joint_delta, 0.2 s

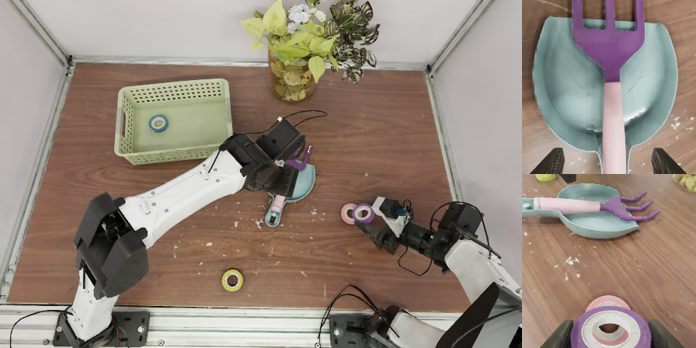R joints -34 83 31 -29 -61 -85, 259 -297 63, 54 69 -49, 81 -58 8, 53. L joints -49 128 110 -53 3 -32, 333 -83 75, 17 -27 -95, -31 -93 21, 66. Camera 67 -39 777, 38 0 -93, 2 -100 1

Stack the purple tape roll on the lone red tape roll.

R478533515440468460459 L496524537500483491501
